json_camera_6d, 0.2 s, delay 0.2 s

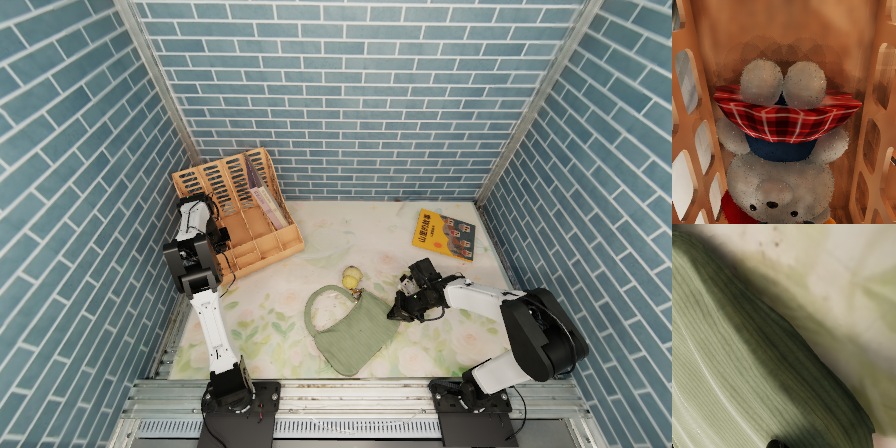R 174 288 864, -58 53 61, 80 50 32, 3. L -413 104 985, -1 67 74, 88 -34 32, 17. Camera 882, 1 -64 -77
{"right": {"position": [0.174, 0.288, 0.864], "rotation": [0.134, -0.679, 0.722, 0.801, 0.503, 0.325], "gripper": 0.003}, "left": {"position": [-0.413, 0.104, 0.985], "rotation": [-0.468, -0.660, 0.587, 0.884, -0.343, 0.319], "gripper": 0.017}}

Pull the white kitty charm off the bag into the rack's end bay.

{"right": {"position": [0.191, 0.312, 0.866], "rotation": [0.145, -0.653, 0.743, 0.837, 0.481, 0.259], "gripper": 0.004}, "left": {"position": [-0.436, 0.079, 1.029], "rotation": [-0.465, -0.796, 0.388, 0.879, -0.361, 0.313], "gripper": 0.016}}
